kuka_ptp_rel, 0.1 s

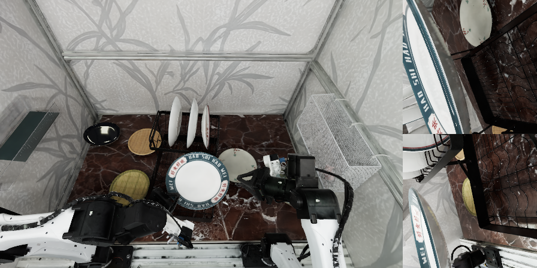R joints -1 44 61 -68 -46 46, 169 -185 296, 45 72 -54, -25 -47 -84, 29. L joints -86 63 69 -52 -36 61, 114 26 301, 63 -53 -57, -41 41 -82, 5. Camera -114 -41 887, 63 -2 -78, -1 -100 1

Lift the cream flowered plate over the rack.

R: PTP_REL {A1 -0.47, A2 -0.06, A3 -0.67, A4 0.82, A5 0.09, A6 -0.15}
R: GRIP(29.5)
L: PTP_REL {A1 -0.80, A2 -0.74, A3 1.45, A4 -2.07, A5 -0.58, A6 -2.60}
L: GRIP(0.0)
